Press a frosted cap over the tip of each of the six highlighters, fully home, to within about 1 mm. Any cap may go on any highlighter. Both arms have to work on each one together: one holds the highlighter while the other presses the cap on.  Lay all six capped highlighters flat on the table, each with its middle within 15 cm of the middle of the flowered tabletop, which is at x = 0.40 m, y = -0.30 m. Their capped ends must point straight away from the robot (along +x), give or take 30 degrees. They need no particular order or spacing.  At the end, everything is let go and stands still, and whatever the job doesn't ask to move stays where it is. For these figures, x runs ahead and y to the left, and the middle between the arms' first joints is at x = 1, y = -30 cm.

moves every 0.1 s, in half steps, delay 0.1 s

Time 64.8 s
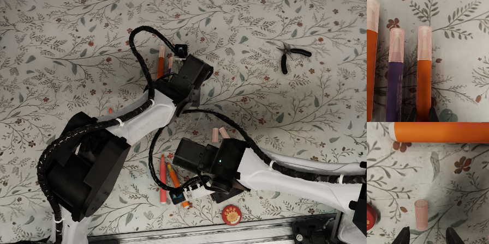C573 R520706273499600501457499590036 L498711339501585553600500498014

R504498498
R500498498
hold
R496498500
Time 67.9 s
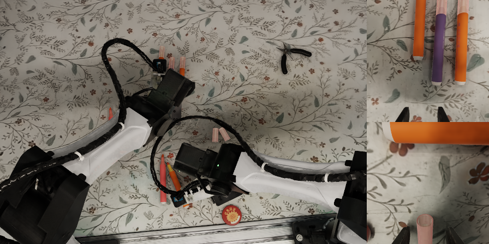C573 R520712272500600501456499590037 L483702319496589546600503503033

R504504496 L373464411517474493500
L392478428514476495500
L407488442512480497500
L442498477510486499500
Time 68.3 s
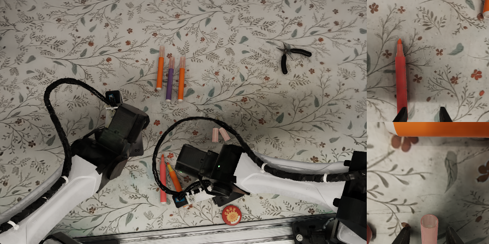C573 R521713272500600501456499590037 L462701301492588548599501515036

L466508499510492499500
L488508521510496499500
L493506530510498499500
L497498530510500499500
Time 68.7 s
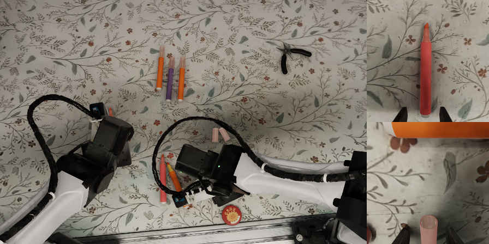C573 R521713272500600501457499590037 L456705297489587547598501521036

L500490526510502499500
L502486522508502499500
L502484518508502501500
L501486516506502501500
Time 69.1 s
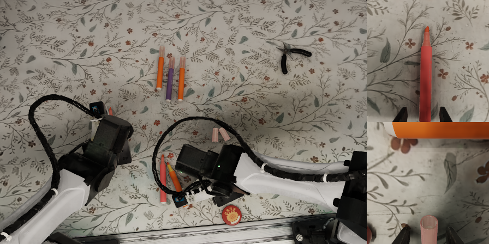C573 R521713272500600500457500590037 L455706298490587549598500521036

L501486516506502501500
L501486516
L501488514
L501488512
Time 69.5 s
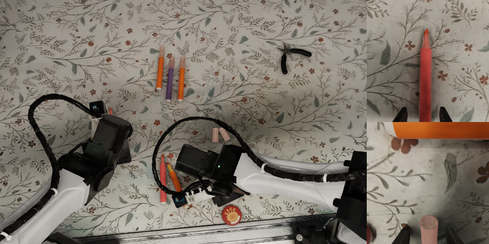C573 R521713272500600500457500590037 L455705299490586549598500520036

L503490510
L503490510
L501492508
L502494504
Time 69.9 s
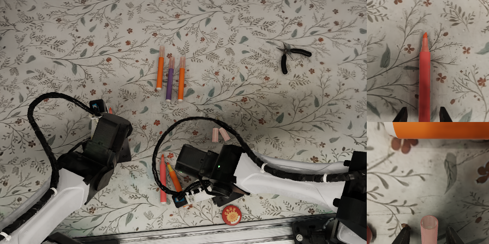C573 R521713272500600500457500590037 L455704300490586551598500520036

hold
hold
hold
R500500500500502500474 L498512504
R500500500500502500474 L497524508
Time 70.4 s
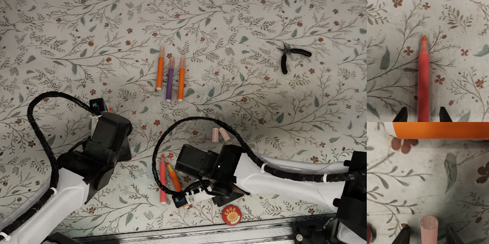C573 R521713272500600500457500590031 L456704300490585551598499520036

R500500500500502500486 L495536512
L495544512
R502474500500500500486 L495540508
R502448500500500500486 L496538502
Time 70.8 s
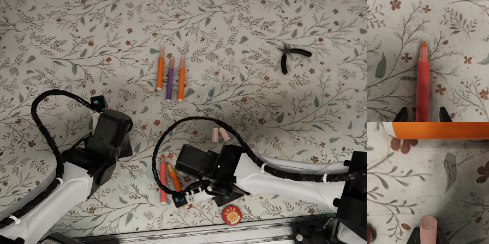C573 R521713272500600500457500590015 L455707304489585552598500521036

R497434506502500504487 L497530494
R487424515503498510490 L497524488
R480432542510494529490 L499520484
R480446569516490544490 L498520482494502499500
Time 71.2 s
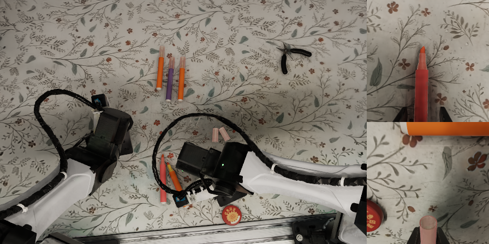C573 R521706272499600501457499590014 L455709306489584553598499521036

R475452606532482565490 L498522482494502499500
R462454631547476580490 L498522480494502499500
R444446656569468588490 L498520482494502499500
R424432674588466594490 L499512490
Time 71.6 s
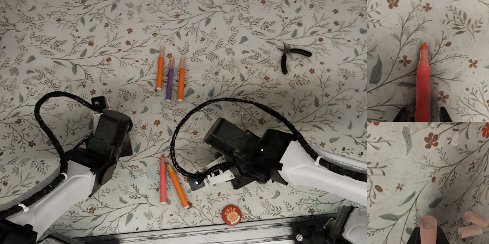C573 R524702285474596511457478587014 L455711304489585552598500521036

R413418685609466588490 L502504496
R411402691621470581490
R414390683624476569490
R426386678625482561490
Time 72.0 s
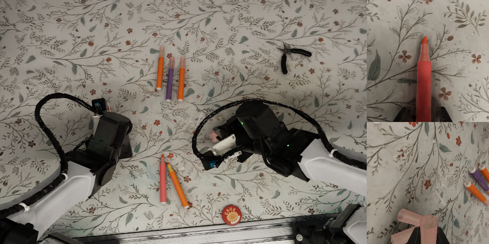C573 R519702306442573537461436566014 L455711303490585551598499520036

R443388650612490550490
R455384623599494543490
R467388583575496535490
R475394552554498529490
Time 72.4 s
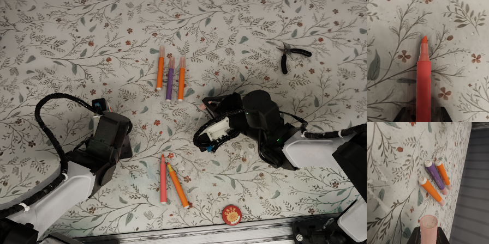C573 R512701324431546555469412535014 L455711303490585551598499520036

R483408537538500523490
R489428529528500519490
R492440525523502516490
R494446526521502514490
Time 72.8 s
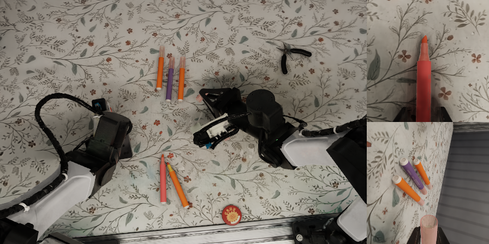C573 R510695327427535559474406524014 L455712303490585551598499520036

R494452524517502512490
R496460520515502509490
R495468514511502509490
R495478508507500507490
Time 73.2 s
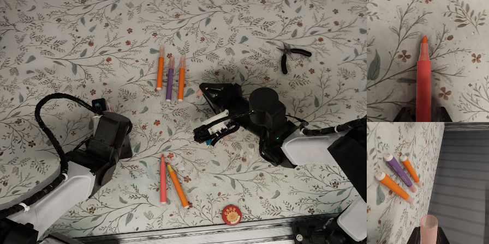C573 R510690329426529561478404518014 L455712303490585551598499520036

R498490504
hold
hold
R500506500
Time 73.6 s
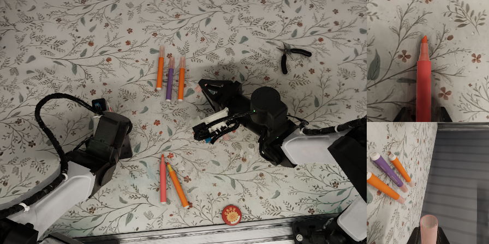C573 R510688330426525562480403515015 L455712303490585551598499520036

R500506500
R500506500
R500504500
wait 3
R500504498 L500500500500500500473
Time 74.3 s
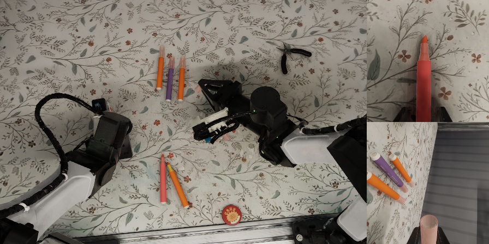C573 R509688330426525562480403515015 L455712303490585551598499520036

L500500500500500500473
L500500500500500500486
hold
L500474500500500500486
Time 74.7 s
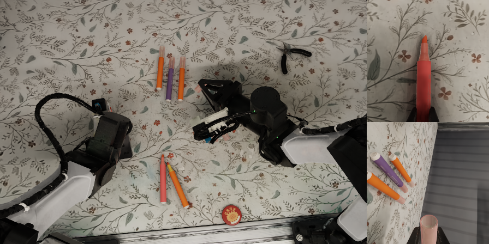C573 R509688330426525562480403515015 L455712303490585551598499520014

L500448500500500500486
L508432501500504498487
L517424510502510496490
L548432506499532488490
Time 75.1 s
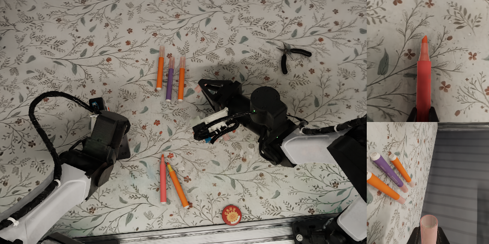C573 R509688330426525562480403515015 L454706302490585551598499520014

L573442496494556481490
L607442491490582473490
L631434491493598465490
L641428490493606461490
